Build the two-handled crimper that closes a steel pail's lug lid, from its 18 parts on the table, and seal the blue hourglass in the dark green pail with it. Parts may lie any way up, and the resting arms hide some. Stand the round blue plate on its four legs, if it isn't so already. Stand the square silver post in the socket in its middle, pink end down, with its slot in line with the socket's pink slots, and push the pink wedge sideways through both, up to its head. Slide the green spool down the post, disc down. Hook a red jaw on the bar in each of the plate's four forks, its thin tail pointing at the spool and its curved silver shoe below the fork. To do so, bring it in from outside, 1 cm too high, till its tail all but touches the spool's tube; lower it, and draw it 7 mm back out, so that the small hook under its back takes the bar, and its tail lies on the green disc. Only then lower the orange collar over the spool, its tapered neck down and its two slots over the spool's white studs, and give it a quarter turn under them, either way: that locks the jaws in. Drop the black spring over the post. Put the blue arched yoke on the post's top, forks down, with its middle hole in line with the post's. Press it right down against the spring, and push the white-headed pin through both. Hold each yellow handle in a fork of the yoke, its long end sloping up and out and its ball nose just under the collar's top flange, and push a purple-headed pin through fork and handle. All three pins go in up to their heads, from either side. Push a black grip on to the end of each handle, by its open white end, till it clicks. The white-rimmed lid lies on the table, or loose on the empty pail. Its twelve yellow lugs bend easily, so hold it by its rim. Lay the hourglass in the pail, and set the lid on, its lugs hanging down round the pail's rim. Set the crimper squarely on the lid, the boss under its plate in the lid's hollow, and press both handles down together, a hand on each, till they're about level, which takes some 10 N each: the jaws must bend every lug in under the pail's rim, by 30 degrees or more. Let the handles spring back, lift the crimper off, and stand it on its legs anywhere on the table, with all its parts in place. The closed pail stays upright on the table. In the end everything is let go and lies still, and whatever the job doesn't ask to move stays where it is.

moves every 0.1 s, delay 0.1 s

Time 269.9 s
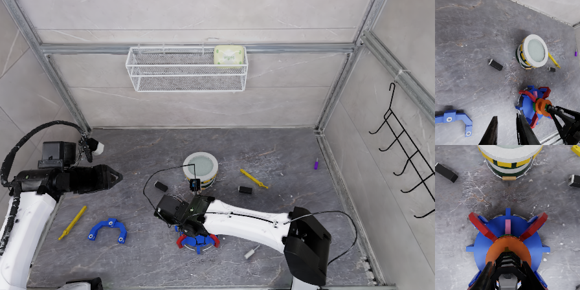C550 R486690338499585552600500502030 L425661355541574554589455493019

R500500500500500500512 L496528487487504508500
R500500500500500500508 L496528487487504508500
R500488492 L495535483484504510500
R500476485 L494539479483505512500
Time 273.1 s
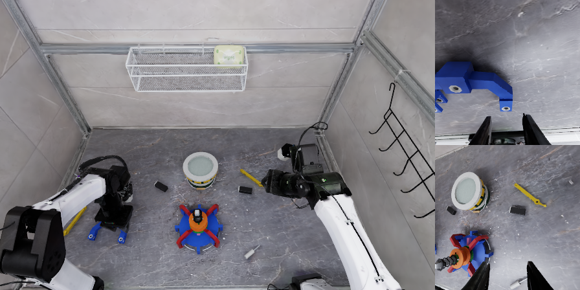C550 R544666354467579551593537502041 L418710333499598480599499490033

R503483504505492506500 L499500495497500501500
R501484503504493505500 L500500497
R500484502504494505500
R500484503505494505500
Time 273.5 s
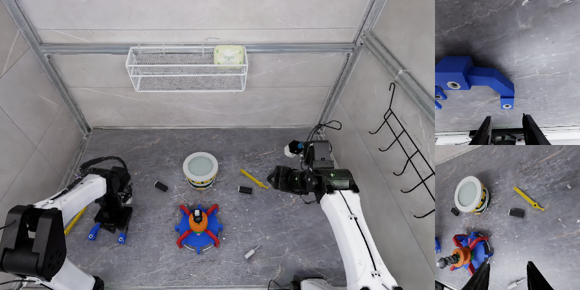C550 R548665356463578551591541504041 L418710332498597477599500490033

R501485503505495504500
R502485503505495504500
R499485502504496504500
R498486502504496503500
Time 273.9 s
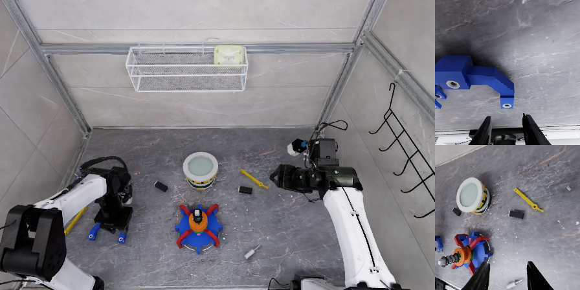C550 R550664357461577551590543505041 L418710332498597477599500490033

R495487500504496503500
R495487500504496503500
R496487500504497503500
R496487501505497502500
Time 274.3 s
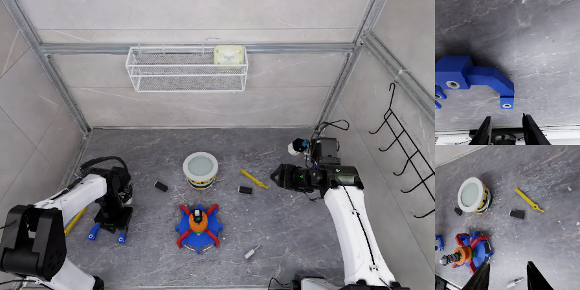C550 R550664357459576550590544506041 L418710332498597477599500490033

R497489501504498502500
R497492500503498501500
R498494500
R500496500
